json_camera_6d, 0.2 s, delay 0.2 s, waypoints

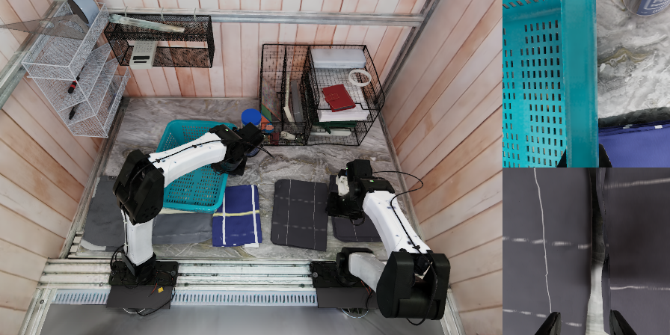R 266 140 908, -15 34 93, 98 19 9, 37. L -80 0 943, -16 20 97, 96 24 11, 11. Camera 909, 1 -53 -85
{"right": {"position": [0.266, 0.140, 0.908], "rotation": [0.140, -0.920, 0.366, 0.978, 0.185, 0.092], "gripper": 0.037}, "left": {"position": [-0.080, 0.000, 0.943], "rotation": [0.211, -0.949, 0.236, 0.963, 0.243, 0.113], "gripper": 0.011}}

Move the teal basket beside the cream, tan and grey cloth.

{"right": {"position": [0.266, 0.141, 0.908], "rotation": [0.143, -0.920, 0.366, 0.977, 0.189, 0.094], "gripper": 0.036}, "left": {"position": [-0.083, 0.042, 0.924], "rotation": [0.127, -0.973, 0.195, 0.960, 0.170, 0.222], "gripper": 0.000}}
